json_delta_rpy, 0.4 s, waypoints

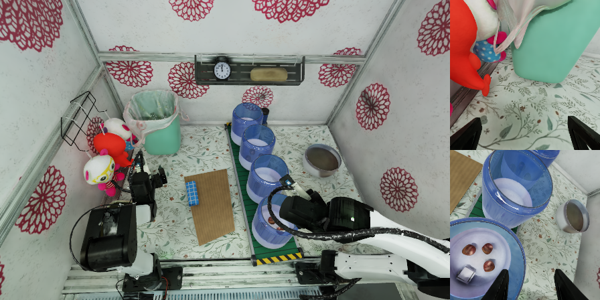R 170 -178 269, 70 -6 -71, 37 -82 44, 46. L 388 368 119, 92 20 -34, 23 -97 5, 91. Camera -113 80 888, 62 -4 -78, -4 -100 2

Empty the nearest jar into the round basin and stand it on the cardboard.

{"right": {"position": {"x": 8.0, "y": 7.6, "z": -21.9}, "rotation": {"roll": 1.6, "pitch": -0.8, "yaw": 1.5}, "grip": 0.49}, "left": {"position": {"x": 0.0, "y": 0.0, "z": 0.1}}}
